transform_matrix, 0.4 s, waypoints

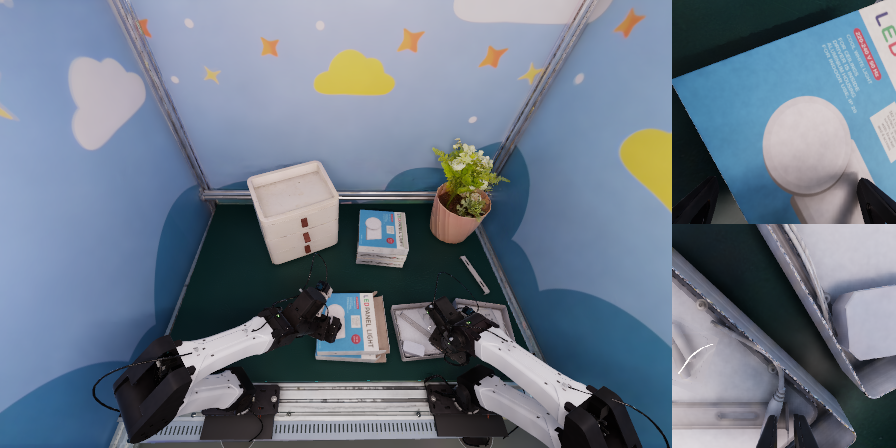R 135 -284 32, 20 -17 -97, -65 -76 0, 12. L 194 79 74, 38 -45 -81, -45 -85 27, 92. Camera -127 59 897, 65 -1 -76, 0 -100 1
right matrix: 0.736 -0.648 0.197 0.135 -0.625 -0.762 -0.172 -0.284 0.262 0.003 -0.965 0.032; gripper: 0.012
left matrix: 0.809 -0.452 0.376 0.194 -0.265 -0.852 -0.452 0.079 0.525 0.266 -0.809 0.074; gripper: 0.092

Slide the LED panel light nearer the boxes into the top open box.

right matrix: 0.817 -0.552 0.165 0.133 -0.529 -0.833 -0.164 -0.285 0.228 0.047 -0.973 0.072; gripper: 0.010
left matrix: 0.834 -0.436 0.338 0.182 -0.305 -0.875 -0.375 0.097 0.459 0.209 -0.863 0.053; gripper: 0.093
